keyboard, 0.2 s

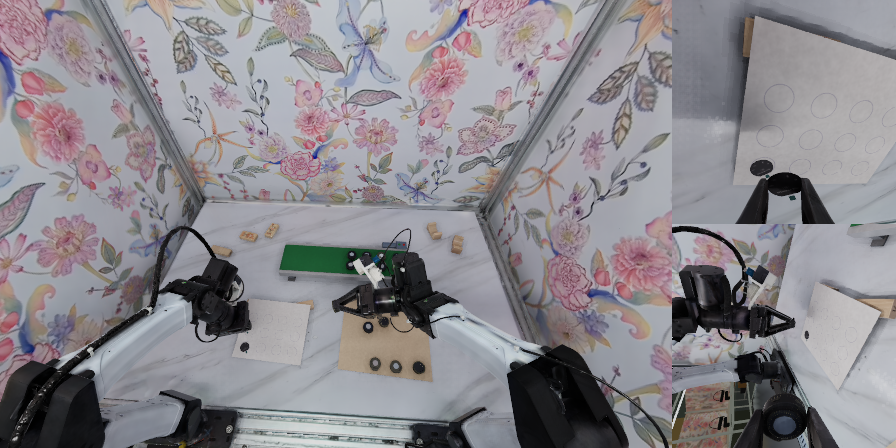R 7 633 289, -95 31 4, 31 92 25, 29. L -252 737 277, 21 97 10, 97 -22 11, 24. Camera 809, -1 76 65, 100 1 0

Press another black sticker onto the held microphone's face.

R> a2 r10 w1 k4 e3 j5 x7 L> d16 r24 w1 i1 e1 l6 x4
